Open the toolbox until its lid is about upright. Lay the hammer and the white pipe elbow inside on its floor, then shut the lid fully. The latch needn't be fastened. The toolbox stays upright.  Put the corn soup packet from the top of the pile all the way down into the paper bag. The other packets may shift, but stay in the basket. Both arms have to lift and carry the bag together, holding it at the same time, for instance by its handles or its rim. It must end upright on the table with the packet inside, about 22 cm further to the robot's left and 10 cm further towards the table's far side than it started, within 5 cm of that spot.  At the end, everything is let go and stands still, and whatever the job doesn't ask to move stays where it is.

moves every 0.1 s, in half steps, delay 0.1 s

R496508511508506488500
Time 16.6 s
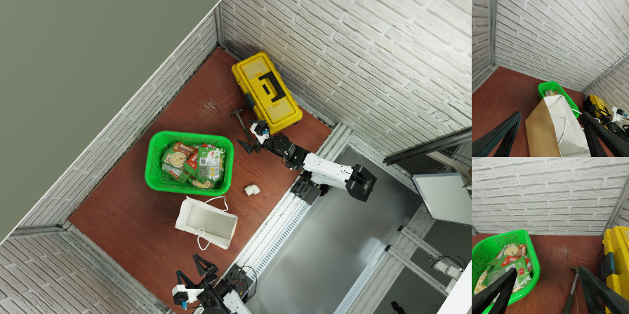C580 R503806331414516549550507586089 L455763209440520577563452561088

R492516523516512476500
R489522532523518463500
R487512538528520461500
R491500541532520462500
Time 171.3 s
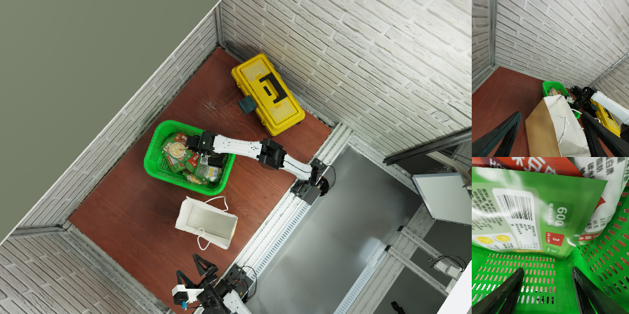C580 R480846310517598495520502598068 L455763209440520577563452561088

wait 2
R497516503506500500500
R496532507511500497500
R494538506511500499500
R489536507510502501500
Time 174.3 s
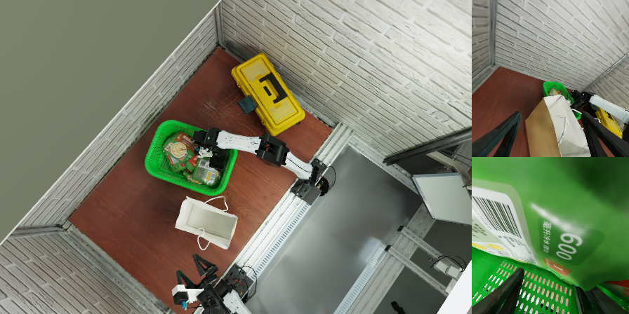C580 R479855304505594466521532592068 L455763209440520577563452561088

R489492490494500506500
R490492491496500505500
R492494493
R493494496
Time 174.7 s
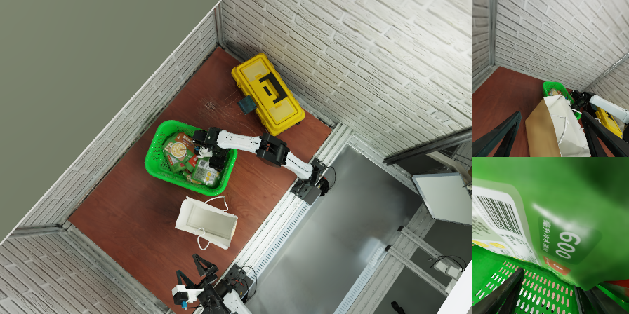C580 R478855303503593463522535591068 L455763209440520577563452561088

R492494497
R494494498
R494496500
R496496501
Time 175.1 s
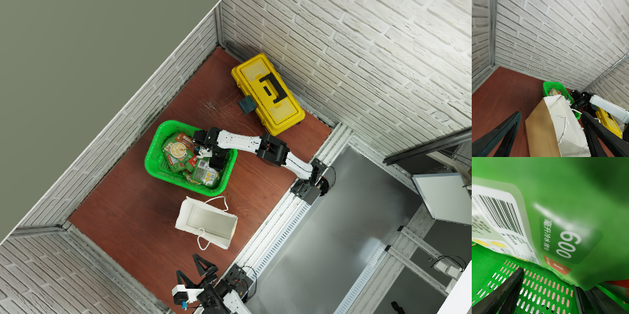C580 R478855303502593463522536591068 L455763209440520577563452561088

R496496501
R496496501
R496496501
R496496501
R497496503
R497496503
R499496504
R499496504
R499488504499502508492
R499482504500504513492
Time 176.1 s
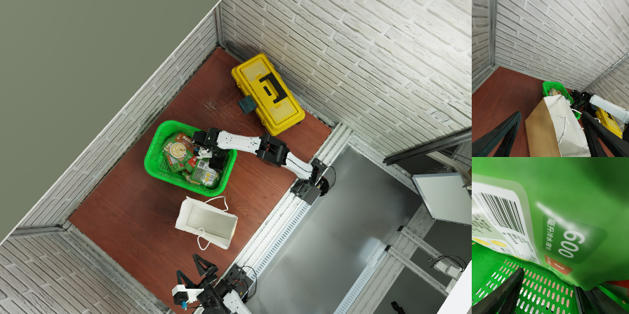C580 R477855303502593463521536591066 L455763209440520577563452561088

R503474505496504518483
R506474506492504518487
R508474507487506519481
R511478506485506520487
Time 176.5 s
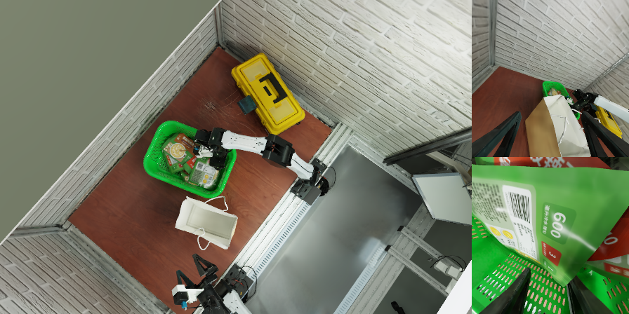C580 R476850303492593464518537591046 L455763209440520577563452561088

R511476504478504522482
R509472499475502525489
R506470496471500524486
R508472490472498522491
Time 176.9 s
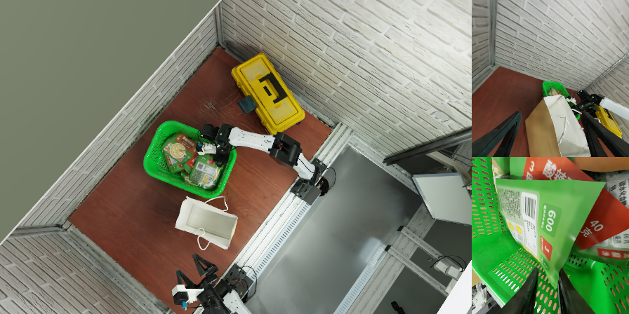C580 R477845303480588456515547587024 L455763209440520577563452561088

R506472487473496517488
R508472484474494515492
R508474484478494510493
R511476485481496506500
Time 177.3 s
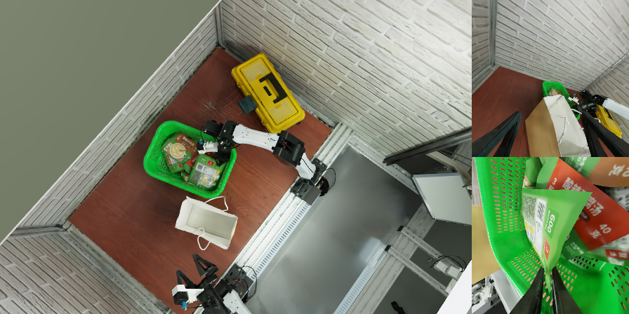C580 R476840301472580447508557582009 L455763209440520577563452561088

R513478487484496503493
R512480489487496500494
R514490496491496497500
R511496499493498496500
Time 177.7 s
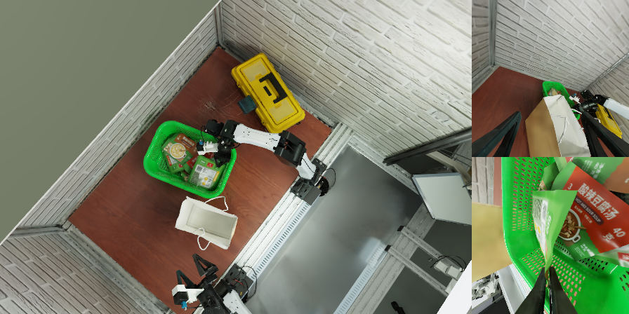C580 R476836299470576442503562578003 L455763209440520577563452561088

R510500501493500496500
R510502501493500496498
R509504503493502496498
R509504503493502496498
R510504501493500496498
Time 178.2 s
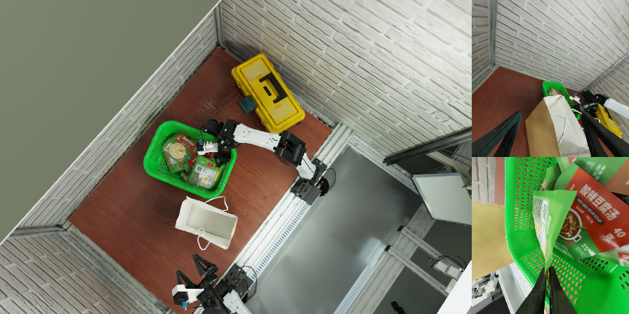C580 R476836299470575441503562578003 L455763209440520577563452561088

R509504499493500496498
R507506498
R503506497
R501508496
